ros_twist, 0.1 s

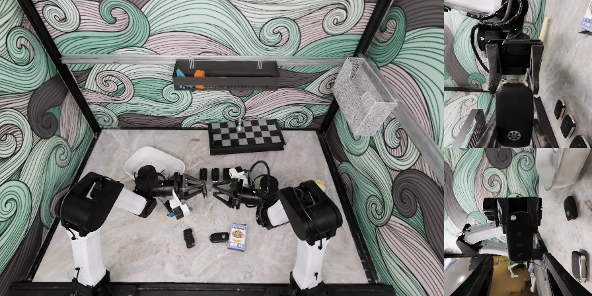R 304 -43 152, 18 98 0, -2 0 -100, 51. L 323 11 149, 8 -100 -2, -2 1 -100, 33. Camera -127 -63 887, 65 0 -76, 1 -100 0

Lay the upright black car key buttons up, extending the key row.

right_twist: {linear: {x: -0.024, y: 0.074, z: 0.002}, angular: {x: 0.00, y: 0.00, z: 0.00}}
right_gripper: {position: 0.052}
left_twist: {linear: {x: 0.000, y: 0.000, z: 0.000}, angular: {x: 0.00, y: 0.00, z: 0.00}}
left_gripper: {position: 0.000}
